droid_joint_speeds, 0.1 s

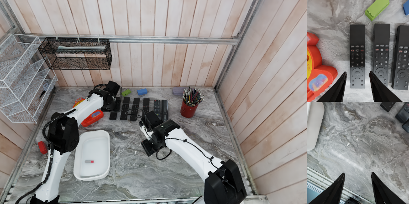R joints 37 88 70 -56 -1 1, 262 -107 131, 20 19 -96, 59 -81 -4, 60. L joints -21 140 123 -51 -9 -20, 538 129 50, 40 1 -91, 1 -100 -1, 53. Camera -86 -97 879, 64 -1 -77, 2 -100 3

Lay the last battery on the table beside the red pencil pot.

[0.14, 0.16, 0.15, 0.03, -0.06, -0.08, 0.36, 0.00, -0.02, 0.00, -0.02, 0.00, 0.00, 0.43]
